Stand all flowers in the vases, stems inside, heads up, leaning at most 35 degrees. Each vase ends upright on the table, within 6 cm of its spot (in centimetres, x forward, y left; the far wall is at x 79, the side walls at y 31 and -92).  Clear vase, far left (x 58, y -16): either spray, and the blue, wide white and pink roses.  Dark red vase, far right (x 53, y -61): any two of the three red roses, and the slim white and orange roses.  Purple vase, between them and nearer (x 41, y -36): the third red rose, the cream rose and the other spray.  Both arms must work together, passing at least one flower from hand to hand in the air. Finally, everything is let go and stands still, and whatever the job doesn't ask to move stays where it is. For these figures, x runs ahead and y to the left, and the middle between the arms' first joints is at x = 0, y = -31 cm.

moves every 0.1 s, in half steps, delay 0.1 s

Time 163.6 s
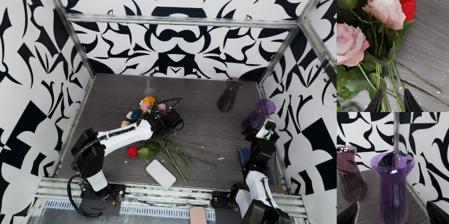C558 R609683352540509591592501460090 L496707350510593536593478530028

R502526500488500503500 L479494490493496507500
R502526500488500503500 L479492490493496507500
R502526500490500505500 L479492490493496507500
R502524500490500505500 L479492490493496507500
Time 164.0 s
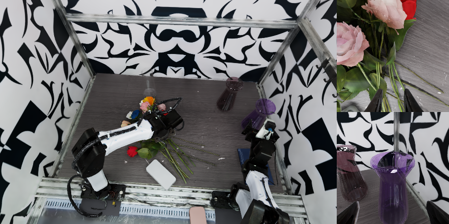C558 R609684352540511591592501460090 L496707350510593536593478530028

R502520500492500503500 L477492490493496509500
R502518500494500502500 L479492490493496509500
R502514500 L477492490493496509500
R502514500 L477492490493496509500
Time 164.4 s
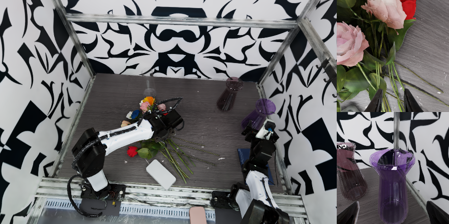C558 R609685352540512591592501460090 L497707350510593536593478530028

R500514500 L475492490493496509500
R500514500 L477492490493496509500
R500514500 L477494490493496507500
R500514500 L477492490493496507500
R500514500 L477494488493496509500
R500512500 L477494488493496509500
R500510500 L477494488493496509500
R500508500 L475494490493496509500
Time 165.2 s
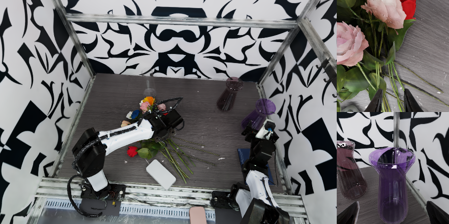C558 R609685352540513591592501460090 L497707350510593536593478530028

R500508498 L475494490493496509500
R500506498 L475494490493496509500
R500506498 L477494490493496509500
R500506498 L477494490493496509500
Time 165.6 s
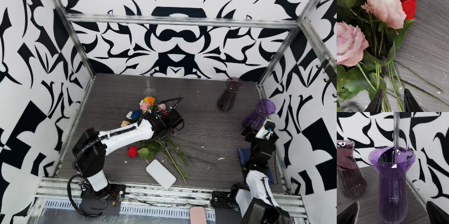C558 R609686352540513591592501460090 L497707350510593536593478530028

R500506498 L479494490494498506500
R500506498 L479496490494498506500
R500506498 L479496490494498506500
R507506515496500502500 L479496490494498506500
R515508535494500502500 L479496490494498506500
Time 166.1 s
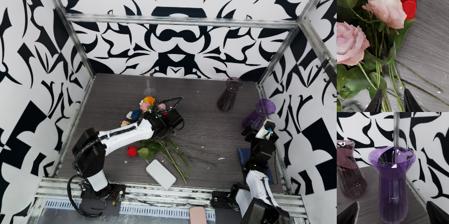C558 R609686352540514591592501460090 L496706350510593536593478531028

R525502560492500503500 L479496490494498506500
R532488578496500502500 L481496489494498506500
R527476566500500500500 L485494493
R527466568504500498500 L492492499
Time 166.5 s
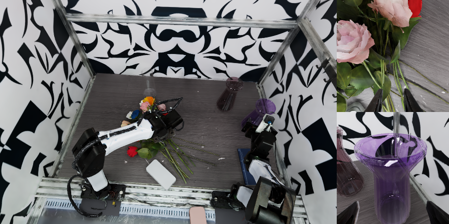C558 R614691362539525589591501460090 L494707349507594533593482531028

R528472572502500498500 L496492500
R525484564 L498492502
R523488556498500500500 L498492502
R520490549 L498492502
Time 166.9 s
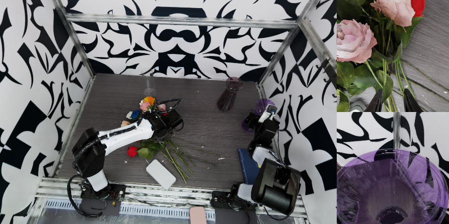C558 R618690371539526588591501460090 L494707349506594533593483531028

R513488537500500500460 L498492502
R508496521498500500460 L498492502
R502498506498500500460 L498492502
R500498504500500500460 L500492502
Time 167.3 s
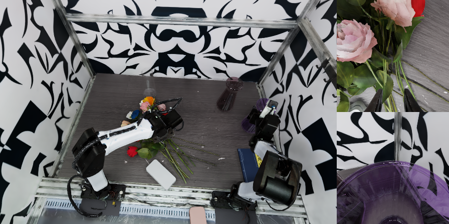C558 R620688376538526589592501461074 L494707349506594533593483531028

R500498504500502500460 L500494500
R500484504502502498490 L500494500
R502468506504502498490
R503448508508500497490
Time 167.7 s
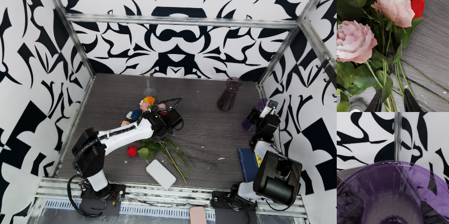C558 R620688376538527589592501461074 L494706349506594533593483532028

R503428508512500495490
R502414506515502493490
R500400506519502490490
R503400508523502490490
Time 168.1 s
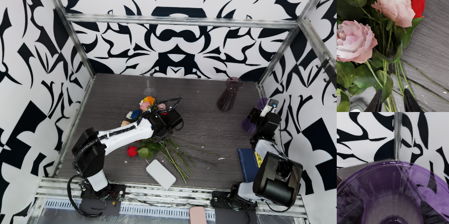C558 R620688376537531587592501460074 L494706349506594533593483532028

R503400510525500490490
R503402512527500488490
R503402512529500488490
R503402512529502488490
